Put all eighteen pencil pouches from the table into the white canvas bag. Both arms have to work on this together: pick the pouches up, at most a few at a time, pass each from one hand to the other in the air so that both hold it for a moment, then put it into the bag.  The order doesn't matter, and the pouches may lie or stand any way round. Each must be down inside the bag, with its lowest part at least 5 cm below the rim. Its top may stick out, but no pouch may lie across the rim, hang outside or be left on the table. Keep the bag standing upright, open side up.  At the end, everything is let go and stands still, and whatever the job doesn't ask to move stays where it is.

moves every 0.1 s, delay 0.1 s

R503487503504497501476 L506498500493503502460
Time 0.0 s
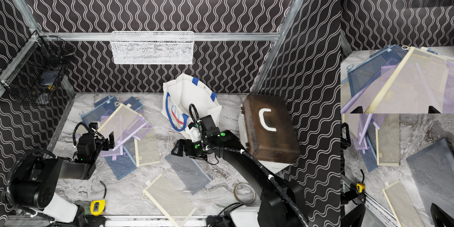C551 R509685345442580516581557511094 L415701382501535594600504497094

R505474507509494503476 L511496500486506504460
R507462510513490504488 L515491501482509506465
R505452510516487506500 L519487502480511508485
R504449507516485506500 L520496497476512509492
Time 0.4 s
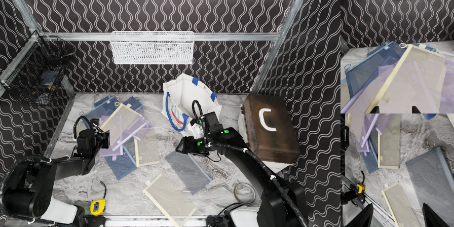C551 R512680348441578520581557516071 L417698384503544590600507493044

R504450503516484506500 L520506492472512509500
R504451501515484506500 L518508488471512509500
R504453501515483506500 L517506487471512509500
R503453501515483506500 L516507487471513510500
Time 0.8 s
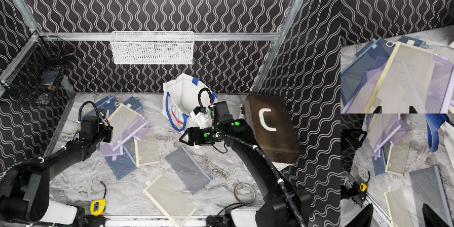C551 R515666352435572525576556534071 L423694385508562578598511481040

R503455501514483506500 L515509486470513510500
R502457501513483506500 L516509485470513510500
R502457500513483507500 L516507484470512509500
R501459499513483507500 L517504484472512509500
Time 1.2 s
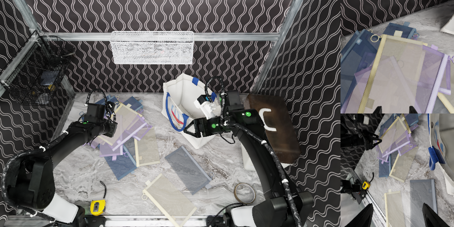C551 R518653356430565528569552550071 L427692386510579560594513467040

R500464497511485506500 L516503483475511508500
R499469496510486506500 L513503482478509507500
R497478494506489505500 L507504482483506505500
R498481494505491505500 L505503484485505504500
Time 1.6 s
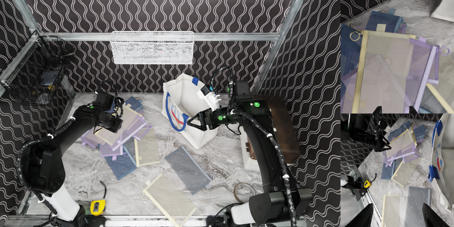C551 R520643359425560528561547563071 L433691386510590543589511456040

R497482494504492504500 L504502486487505504500
R498482496504492504500 L506500491489505503500
R498482496504493504500 L507500492490505503500
R498484496504493505500 L506500491490504502500
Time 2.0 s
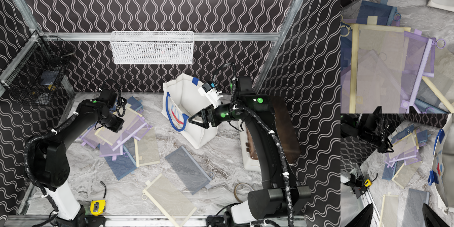C551 R520639359423558527558545568071 L434691384508594533587510452040

R498485495503494505500 L506499492491504502500
R498484495503494505500 L506499492491504502500
R497485496503494504500 L505500492492504502500
R497488495502495504500 L504501493493503502500
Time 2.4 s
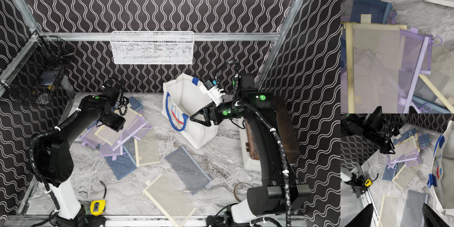C551 R521637360422556527555543571071 L435690384507596528586508450040

R496491495501495504500 L502501492495503501500
R496493494501496504500 L502501493496502501500
R496492495501496504500 L502500494497502501500
R496492495501497504500 L502500495497502500500
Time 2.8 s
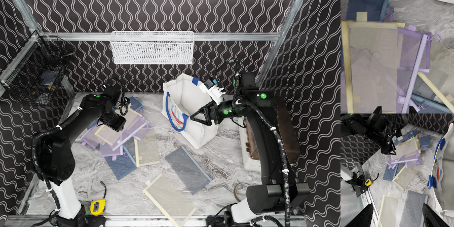C551 R521636360421556526554543572071 L435691383506597525585508448040

R497493495501497503500 L502499496
R497493496500497503500 L501500498
R498495497
R499497498
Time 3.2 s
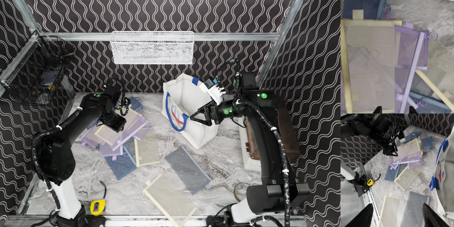C551 R520634359419553525551543574071 L436690382507597523585507447040

hold
hold
hold
hold
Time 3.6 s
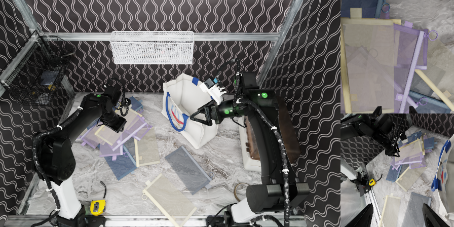C551 R520634358418553523550545574071 L436691382507597522584506447040

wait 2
L499511509505499501500
L497524517509499501500
L497534519510500501500
L497535518509500502500
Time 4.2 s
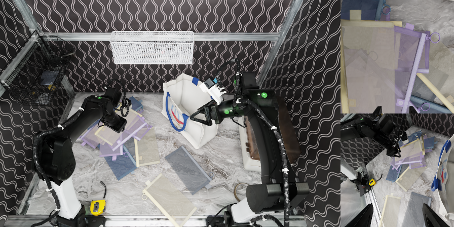C551 R520634358418553523550545574071 L436695383507597525584507447040

L498523518508500501500
L499519517507499501500
L498518512505499501500
L497517507503499501500
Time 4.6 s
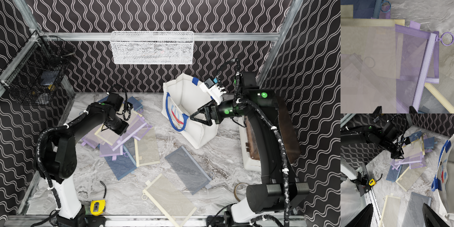C551 R520634358418553523550545574071 L437702387508595530584510447040

L496517504
L496516503
L496515502
L496516501
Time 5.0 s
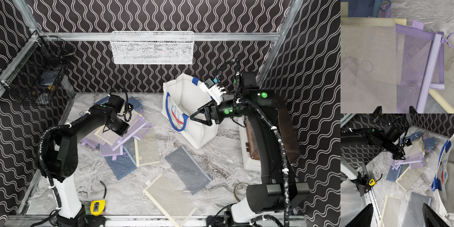C551 R520634358418553523550545574071 L437706388508595531584510447040

L496516501
L496516501
L496515500
L496513499
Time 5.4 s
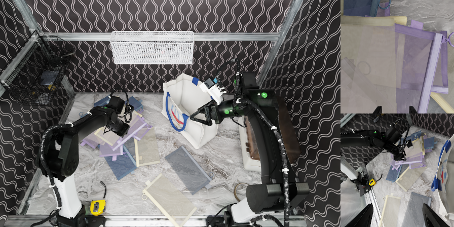C551 R520634358418553523550545574071 L437708389508594532584511447040

L495512498
L495512498
L495512497
L495511496
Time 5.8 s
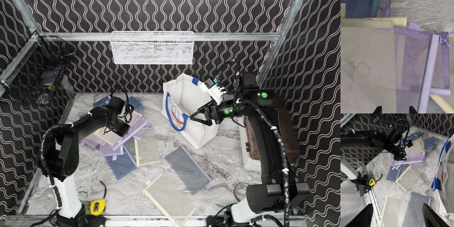C551 R520634358418553523550545574071 L437708389508594534584512447040

L496510495
L496509494497499502500
L496509493496499502500
L496509493496500502500
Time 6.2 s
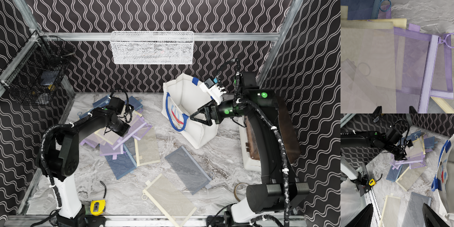C551 R520634358418553523550545574071 L437709390508593535584513447040

L496509493496500502500
L496509493496500502500
L496508493496499501500
L497508493496499501500
L497508493496499501500
L497508493496500501500
L496512493496500502500
L497515493496500502500
L497515493496499501500
L497514492496499501500
L497514491495500501500
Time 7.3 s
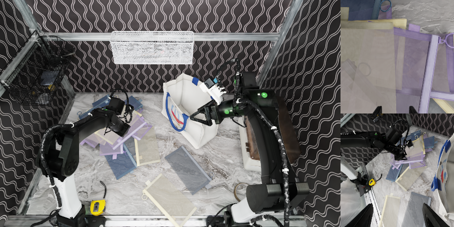C551 R520634358418553523550544574071 L437709391507593537584514448040

L497514490495500501500
L498514489494500501500
L498514489494500501461
L497513489494500501461
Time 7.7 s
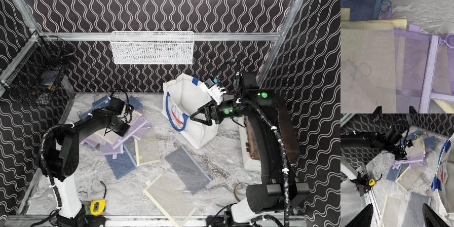C551 R520634358418553523550544574071 L436709392507592538584515448028

L499513488493500500484
L499512488493500500491
L499512488493500500491
L499512488493500500492
L499512488493500500492
L499512488493500500492
L499498488493500500492
L499483488493500500492
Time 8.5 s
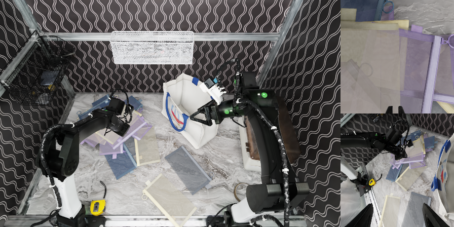C551 R520634358418553523550544574071 L436710392506592539584516449010

L499469487493500500492
L499456488495500500492
L502446489
L505438491502500498492
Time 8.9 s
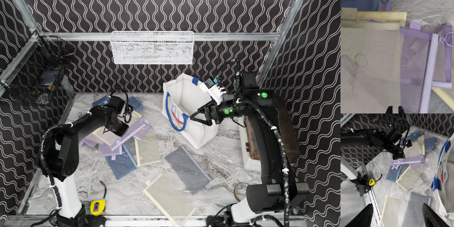C551 R520634358418553523550544574071 L435707387504596529584513447010

L516436489510501494491
L527434488517502491491
L538438486522503488491
L544445488524504486491
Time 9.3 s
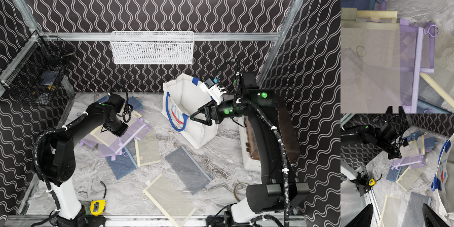C551 R520634358418553523550544574071 L438699380505596528583512445010

L545452493525503485491
L546453497526502484491
L547450499527501483491
L548446500528501482491
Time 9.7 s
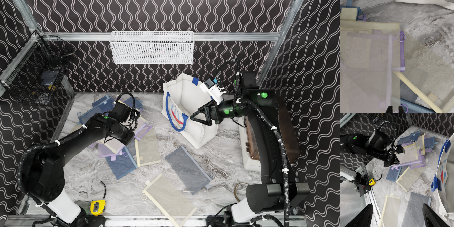C551 R520634358418553523550544574071 L449696371514592537580512442010

L547444501529500481491
L546444501529500481491
L546443500529500480491
L547442500528500480491
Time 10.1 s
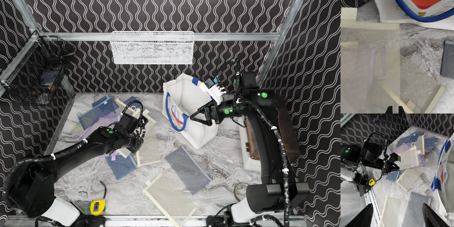C551 R520634359418553523550544574071 L462693364523584549578514439010

L547440499528500479491
L547438499528500478491
L546437498528499478491
L546436497527499477491
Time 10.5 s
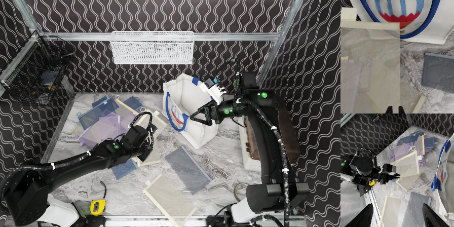C551 R520634359418553523550544574071 L474691358533574559576517437010

L546434496527499476491
L545433495527499475491
L532437501522498478491
L530438502520498478491
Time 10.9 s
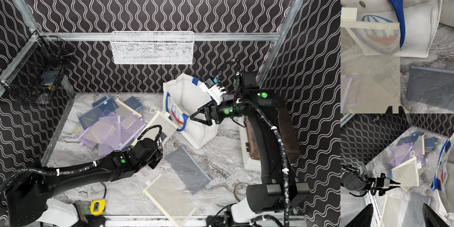C551 R520634359418553523550544574071 L486688352542560568574521436010

L528441501519498479491
L528445499518498480491
L524451498514499482491
L521453501513499483491
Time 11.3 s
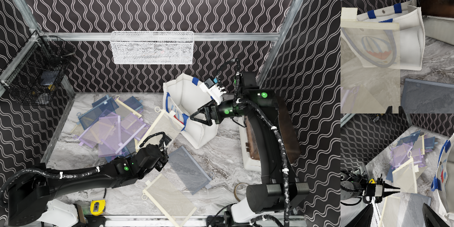C551 R520634359418553523550544574071 L493683350547549573575522437010

L518453502512498483491
L518454500512499484491
L518456498511500485491
L516456499511500485491
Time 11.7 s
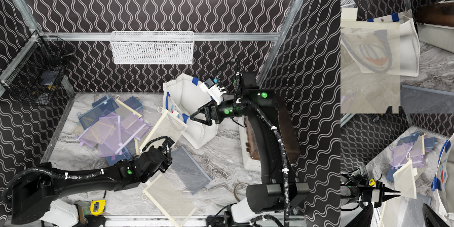C551 R520634359418553523550544574071 L497682349549543576576522438010

L515456500511499485491
L515457500510499486491
L514457499510500486491
L512457501509499486491
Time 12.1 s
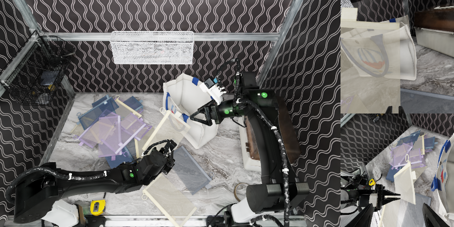C551 R520634359418553523550544574071 L500681348551539577576522438010

L509457502508499486491
L508459503507499487491
L507460503507499488491
L507461502506499488491
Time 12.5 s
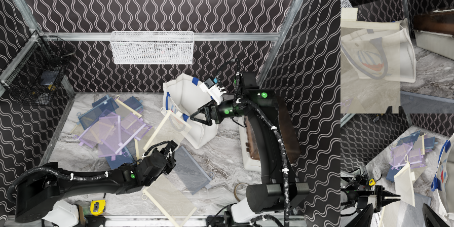C551 R520634359418553523550544574071 L501680347552537577576522439010

L507461502506500488491
L507463502506500489491
L505466502505500490491
L504470501504500492491
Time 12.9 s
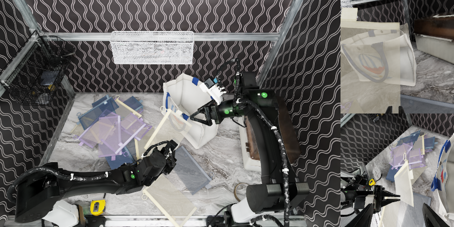C551 R520634359418553523550544574071 L501677348553533579577521440010

L502477501503500494491
L501488500501500497491
hold
L500506499
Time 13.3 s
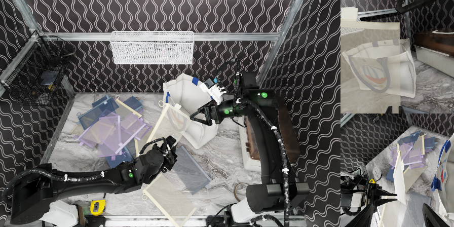C551 R520634359418553523550544574071 L503669348555525580579517441010

L500506499
L500506499
L500506500
L499506500
L500505500
L500504500
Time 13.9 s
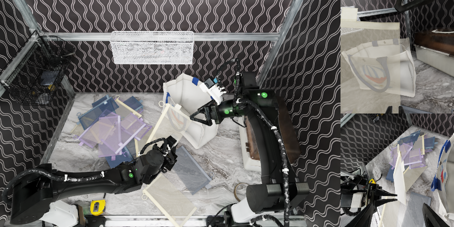C551 R520634359418553523550544574071 L503670348555526580578518441010

L500503500
L500502500
L501502500
hold
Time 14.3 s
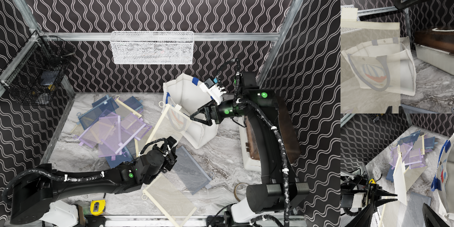C551 R520634359418553523550544574071 L502670348554527580578518440010

hold
R488508504
R476515507
R466523510
R463523511
R465519514503503500500
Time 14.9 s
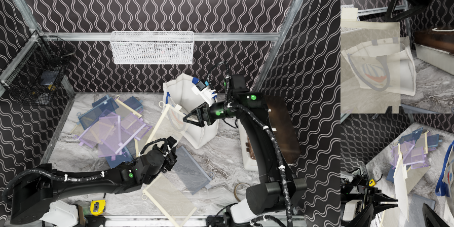C551 R513640360418554520549546574071 L502670348554527580578518440010

R466516515504504500500
R477508512505504500460
R488501508505503501460
R497498506504503501460
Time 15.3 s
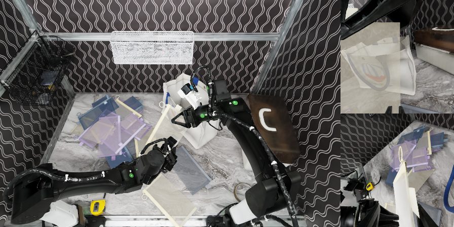C551 R503646363419554522550546574042 L502671348554527580578518441011

R498499501502501501468
R498499496500500501478
R497500495
R499501498
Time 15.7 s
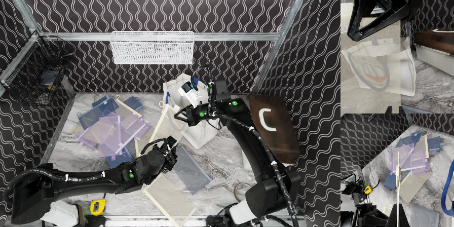C551 R503645365419553524551545573002 L503670348554527580579517441011

R499501498
R499501498
R499501498
hold
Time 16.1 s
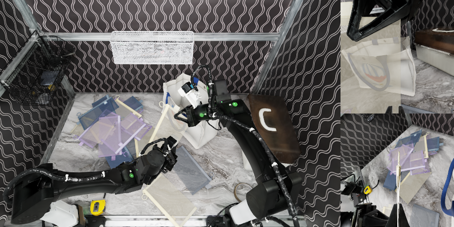C551 R503645364419553525552545573002 L503671348554527580579517441010

hold
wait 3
L499500500501500501524
L499500500501500501524
L499500500500500500519
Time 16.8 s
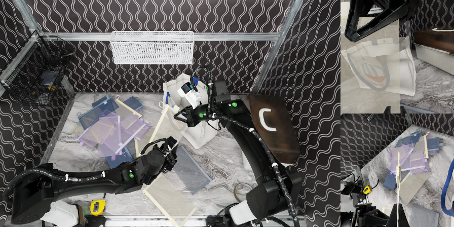C551 R502645364419553525552544574002 L503671348554527579578519440024

hold
R502499501
R502499501
R503485503503503499498 L490497490
R504472506507505498498 L482493479
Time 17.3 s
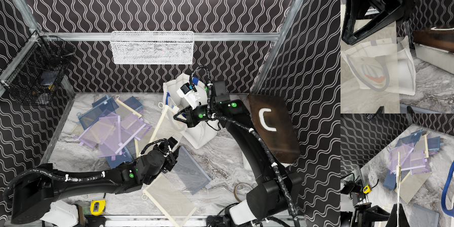C551 R502646364419554525552544574002 L503671348555527579577520440033

R505458509511508497498 L469497482495498502507
R505451511514510496498 L461502490491497505507
R505454511513511495498 L457514506486495510500
R506457511512512494498 L456527515482495514500
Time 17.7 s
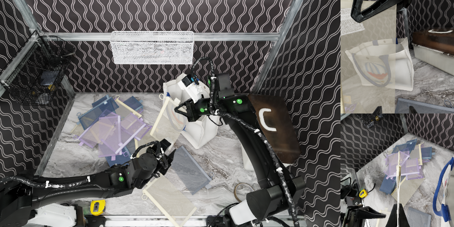C551 R503634366422552534556534576002 L496667343555529578577517439040

R508459513512513494498 L457534518479496516500
R508461515511514494498 L461529517479498515500
R509465519511515493498 L463522514479499513500
R510466521512516493498 L464520513480500512500
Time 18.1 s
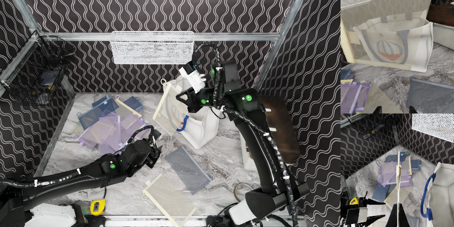C551 R504619367428549549564520574002 L482675351543551574579518442040

R513468525512516493498 L464521512480500512500
R516469528513516493498 L464525512479501513500
R519474535512515494498 L465528512479501514500
R521480538511513494498 L465529511478501515500
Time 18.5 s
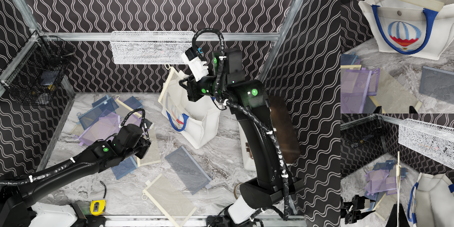C551 R507607372437545564573507568002 L471678358535567565580514442040

R524490542510512494498 L465528510478502515500
R526496545510512494498 L464526510479502514500
R526498546511511494498 L463525510479502514500
R524494548514510495498 L463525509479501514500
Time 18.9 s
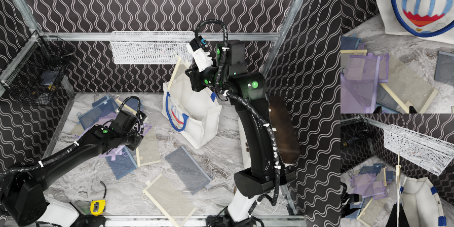C551 R513605382446543572580498560002 L459684365523582552580514442040

R516492537512507497498 L475519503484502510500
R509492525509505498498 L477518501484502509500
R504492516507503499499 L477516499485502509500
R503492513506503500498 L476514504486501509500
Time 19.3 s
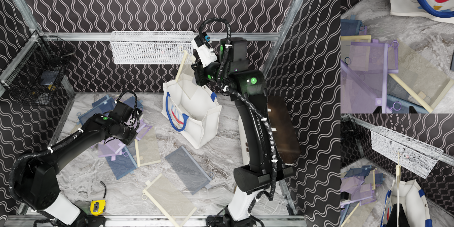C551 R517605390452540578583491556002 L451689369515591539580513441040

R503493512505503500498 L481512501489501507500
R503494511505503500498 L484512497489501506500
R502496510503502500498 L486510497490501505500
R502498507 L485510499491500505500
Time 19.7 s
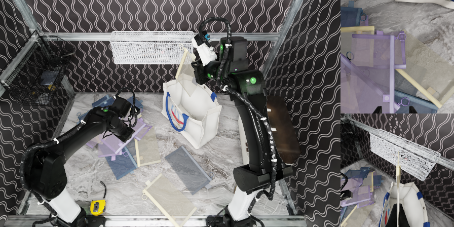C551 R517604391452537580583489555002 L446691372509595531579512440040

R501499504 L486510499491500505500
R501497501 L487509498492500505500
R501494498 L488508498492500504500
R501495497 L488508498492500504500
